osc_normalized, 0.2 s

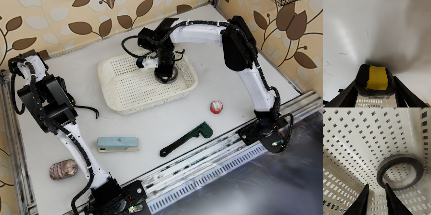R 358 -63 51, -2 -1 -100, 81 -59 -1, 33. L 457 343 24, -2 -17 -99, 100 -8 -1, 65. Camera -167 217 811, 45 -23 -86, -45 -89 0

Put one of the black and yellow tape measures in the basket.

[-0.203, 0.003, 0.237, 0.039, -0.016, 0.118, 0.17, -0.051, -0.110, 0.211, 0.051, -0.086, -0.369, -0.03]
